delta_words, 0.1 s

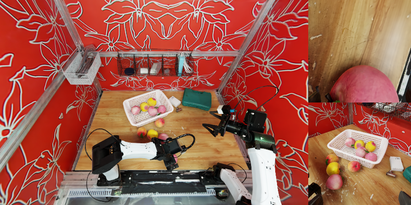R 281 542 348, -74 31 59, 62 0 78, 88. L 111 821 238, 38 92 12, 30 0 -95, 98. Camera 869, 0 76 65, 100 0 0

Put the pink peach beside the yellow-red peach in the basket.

R tipaway 0 close 1 L right 2 down 15 tipaway 0 open 1
